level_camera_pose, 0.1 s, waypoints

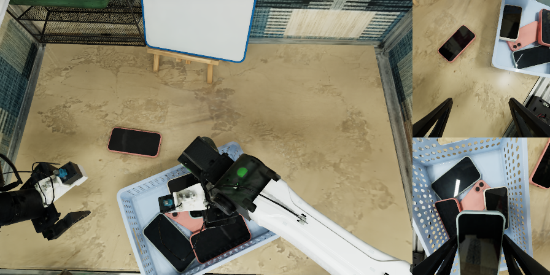R 0 629 66, -24 97 -3, -21 -2 98, 75. L -299 615 74, 42 87 26, 55 -1 -83, 93. Camera 756, -1 95 32, 100 1 0
R500657267476597497479498598075 L425654268542587526555499417093

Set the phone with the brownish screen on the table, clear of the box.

R510656270478598497484499599064 L425654268542587527555500416093
